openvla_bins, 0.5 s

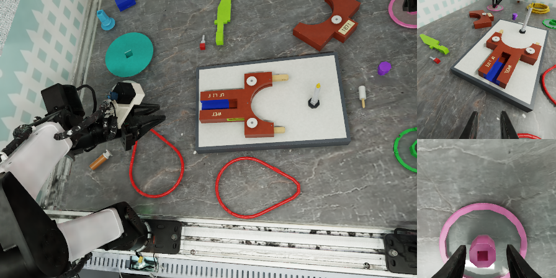R 497 -319 743, 17 -2 98, 98 -9 -17, 48. L -115 -56 691, 86 -30 42, 46 81 -36, 22. Camera 712, -20 -31 -93

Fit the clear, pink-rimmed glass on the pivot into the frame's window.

129 128 128 128 128 128 131 128 128 128 128 128 128 59
